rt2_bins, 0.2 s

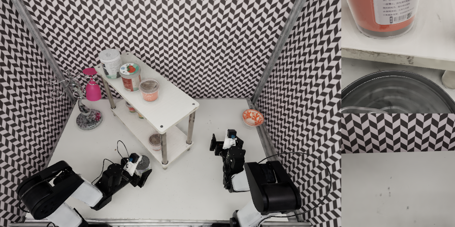R 377 -297 127, 98 -4 -18, -4 -100 0, 90. L 268 88 55, 71 -57 -41, -63 -78 0, 89. Camera -107 -48 883, 64 0 -77, 0 -100 -1

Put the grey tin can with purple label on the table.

0 128 128 128 128 128 128 0 128 128 128 128 128 128 3
